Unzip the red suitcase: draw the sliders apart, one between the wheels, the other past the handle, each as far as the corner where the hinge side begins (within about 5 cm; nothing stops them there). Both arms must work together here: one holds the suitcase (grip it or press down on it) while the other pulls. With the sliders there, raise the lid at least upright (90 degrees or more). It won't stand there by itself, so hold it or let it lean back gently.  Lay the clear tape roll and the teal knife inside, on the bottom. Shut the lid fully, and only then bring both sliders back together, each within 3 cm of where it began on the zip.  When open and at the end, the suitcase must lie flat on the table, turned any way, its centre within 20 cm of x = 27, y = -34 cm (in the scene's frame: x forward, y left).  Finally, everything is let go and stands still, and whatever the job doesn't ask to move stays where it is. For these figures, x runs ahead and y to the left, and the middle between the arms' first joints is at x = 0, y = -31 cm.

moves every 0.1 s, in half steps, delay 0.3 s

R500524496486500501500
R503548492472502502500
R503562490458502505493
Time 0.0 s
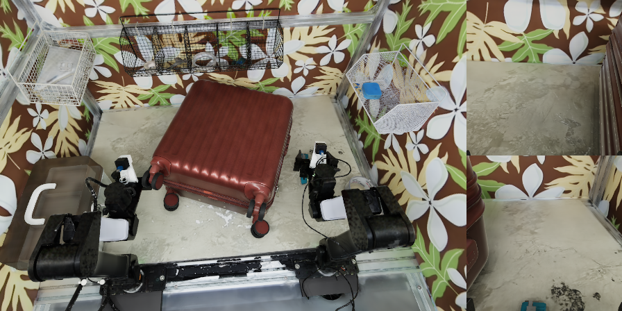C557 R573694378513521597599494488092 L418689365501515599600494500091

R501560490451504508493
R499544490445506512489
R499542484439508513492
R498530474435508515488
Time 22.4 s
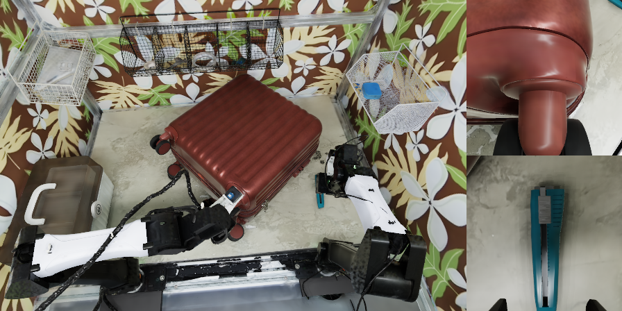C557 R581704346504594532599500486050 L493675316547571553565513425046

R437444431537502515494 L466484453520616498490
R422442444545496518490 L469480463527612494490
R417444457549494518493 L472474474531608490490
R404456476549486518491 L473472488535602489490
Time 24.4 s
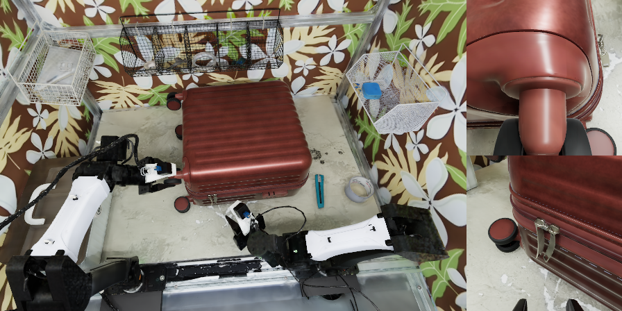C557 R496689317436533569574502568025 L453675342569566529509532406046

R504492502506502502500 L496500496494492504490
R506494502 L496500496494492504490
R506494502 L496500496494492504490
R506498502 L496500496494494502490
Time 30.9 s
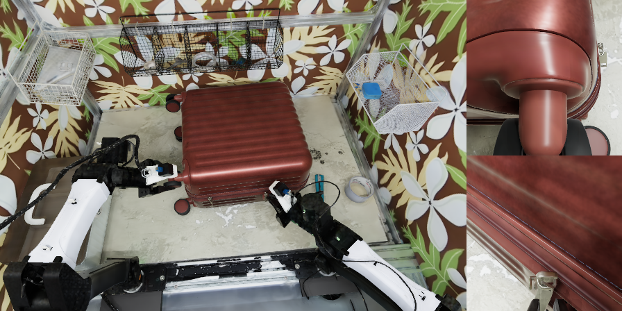C557 R531695334435543563567494574009 L453675340567568528512528405046

R536484479529460508500 L499500514
R541484483529466508500 L499500514
R547488488524476506500 L499500514
R551492492520484504500 L499500514
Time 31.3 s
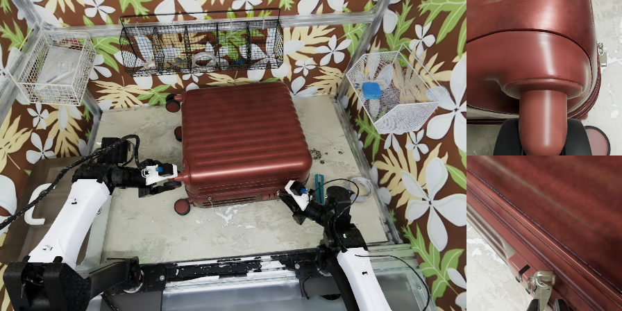C557 R541695335428537559561493579009 L453675340567568528512528405046

R552494502514488503500 L499500514
R555496510508492501500 L499500514
R560498531504494498500 L499500514
R563500543500496496500 L499500512
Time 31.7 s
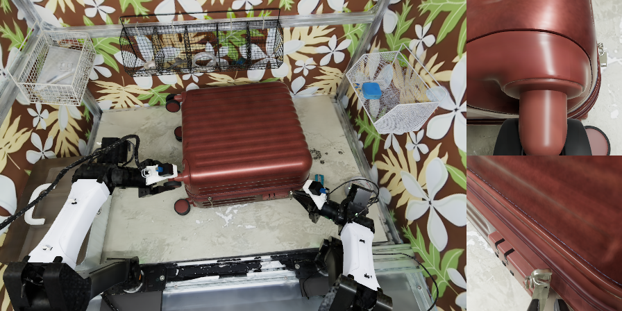C557 R552695337424531557559496581009 L453675340567568528512528405046

R558502559498498496500 L499500510
R555504572496498500500 L499500508
R543502588 L499500508
R536500603498500502500 L499500508
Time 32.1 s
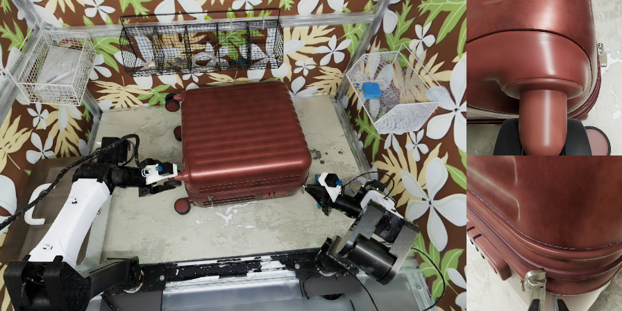C557 R563695345423529556559499581008 L453675341567568529512528405046

R525494618502502500500 L499500508
R516486634504504500500 L499500508
R509482647506506502500 L499500508
R506476657508508505500 L499500508
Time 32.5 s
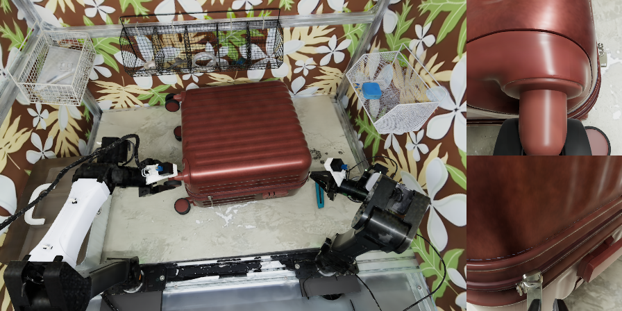C557 R566695358420528553555500583008 L453675341567568529512528405046

R503474665508510507500 L499500508
R499472666509510509500 L499500508
R497474670507510511500 L500500506
R495474670507510513500 L500500506
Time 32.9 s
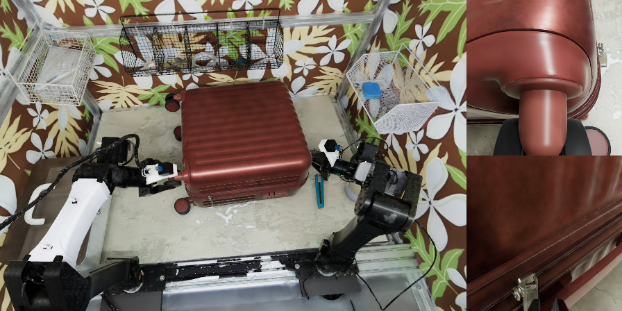C557 R564694378418524552554501584008 L453675341567568529512528405046

R493478670505508516500
R491480668503506518500
R491484660503504518500
R492488652500502520500
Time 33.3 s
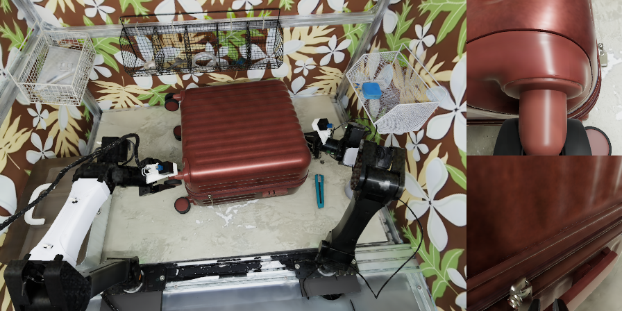C557 R560694402415516551552501586008 L453675342567568530513529405046

R493490636499498518500
R492494624497496518500
R486494607495496516500
R481496593495494516500
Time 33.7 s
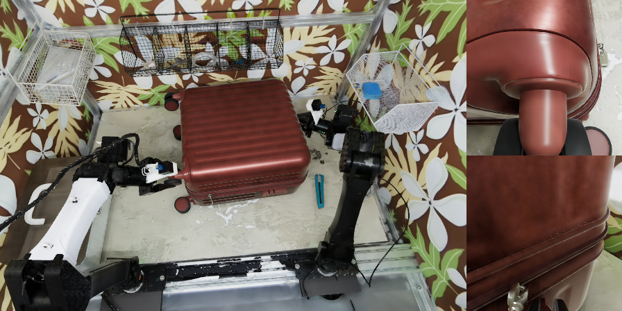C557 R556694425412507546547501588008 L453675342567568530513529405046

R472498576495494514500
R463500565497492514500
R466502549499496510500
R469502540502498506500
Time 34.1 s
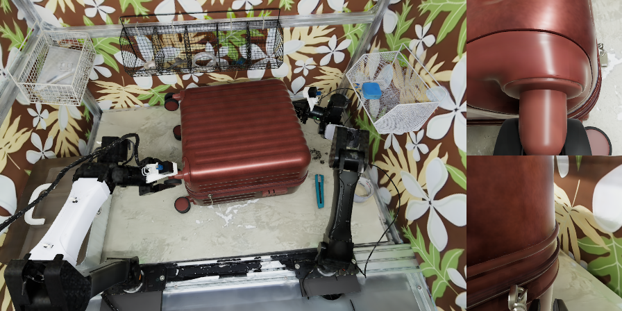C557 R554694440408500540540501592008 L453675342567568530513529405046

R478504524
R485504517
R489504511
R489504511
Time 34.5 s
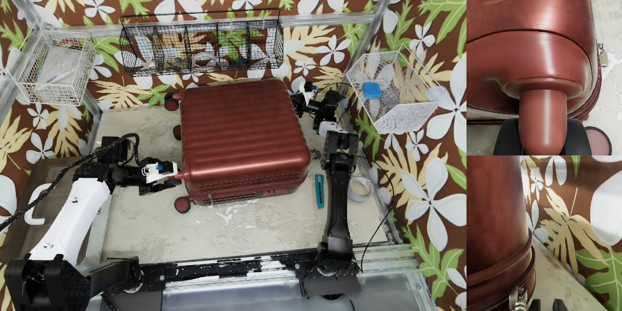C557 R550694446407497536536500593008 L453675342567568530513529405046

R489502511
R489504511
R489504511
R491504509
R493504508
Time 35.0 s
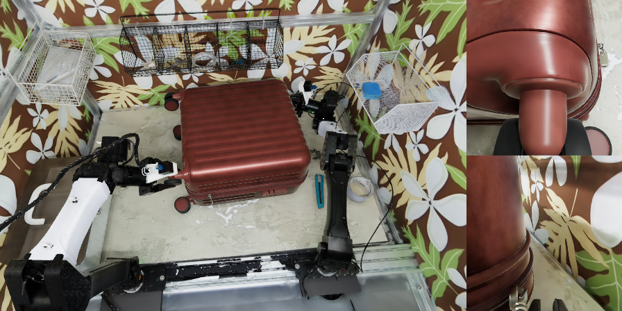C557 R550694446407497536536500593008 L453675342567568530513529405046

R496504504
R498504502
hold
hold
